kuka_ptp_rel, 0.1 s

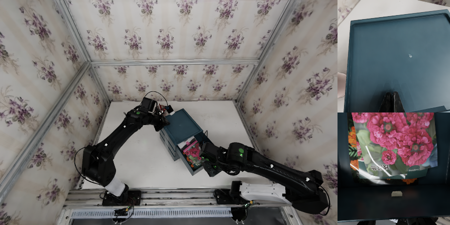R joints 63 64 67 -84 10 34, 103 -151 205, 24 9 -97, 49 -87 4, 47. L joints -24 92 81 -40 32 34, 341 52 233, 27 -69 -67, -93 -36 -1, 0. Camera -133 49 889, 65 0 -76, -1 -100 0

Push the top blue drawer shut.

R: PTP_REL {A1 -1.70, A2 1.29, A3 0.20, A4 2.84, A5 0.13, A6 -1.86}
R: GRIP(48.1)
L: PTP_REL {A1 0.01, A2 0.06, A3 0.06, A4 -0.08, A5 0.04, A6 -0.01}
